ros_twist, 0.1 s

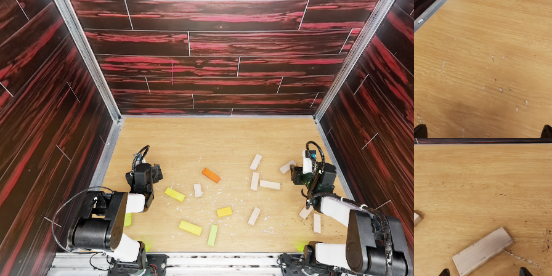R 358 -336 95, 87 4 -50, 4 -100 -2, 53. L 365 338 61, 81 29 -50, 33 -94 -1, 90. Camera -109 62 881, 62 0 -78, 0 -100 0

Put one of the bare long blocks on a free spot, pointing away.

right_twist: {linear: {x: -0.018, y: 0.039, z: -0.004}, angular: {x: -0.11, y: 0.42, z: 0.54}}
right_gripper: {position: 0.052}
left_twist: {linear: {x: 0.000, y: 0.000, z: 0.000}, angular: {x: 0.00, y: 0.00, z: 0.00}}
left_gripper: {position: 0.090}
